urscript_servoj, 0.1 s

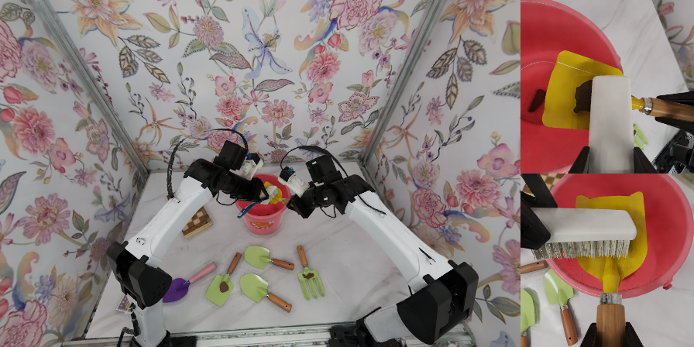R joints 22 88 86 -53 -17 -20, 342 -116 235, 39 48 -79, 74 -67 -4, 21. L joints -34 113 121 -64 22 -18, 363 -19 261, 22 -60 -77, -46 -76 46, 33. Camera -58 -13 822, 68 -1 -73, -5 -100 -3
servoj([0.3834, 1.5354, 1.4949, -0.9325, -0.3018, -0.3490]) # right
rq_move(199) # right
servoj([-0.5949, 1.9702, 2.1161, -1.1253, 0.3903, -0.3084]) # left
rq_move(165) # left

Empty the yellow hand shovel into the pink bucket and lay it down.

servoj([0.3874, 1.5347, 1.4936, -0.9278, -0.2974, -0.3469]) # right
rq_move(255) # right
servoj([-0.5298, 1.9925, 2.1482, -1.1485, 0.3903, -0.3035]) # left
rq_move(255) # left
